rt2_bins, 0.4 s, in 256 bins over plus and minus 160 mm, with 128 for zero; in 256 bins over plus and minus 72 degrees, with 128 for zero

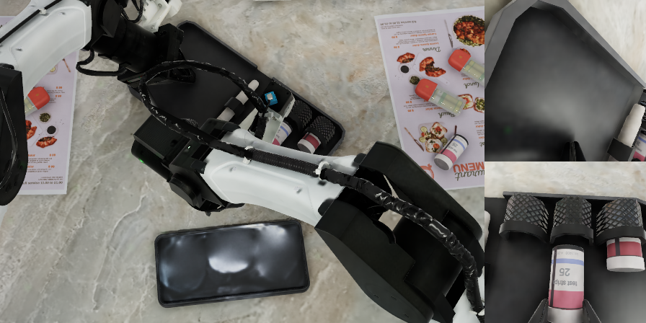R 341 -40 23, 55 -41 -73, -58 -81 2, 24. L 463 74 16, 1 -64 -77, -12 -76 63, 0. Camera 3 -4 850, 36 0 -93, 0 -100 0

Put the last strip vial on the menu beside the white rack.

0 128 128 131 127 126 127 255 128 128 128 128 128 128 255
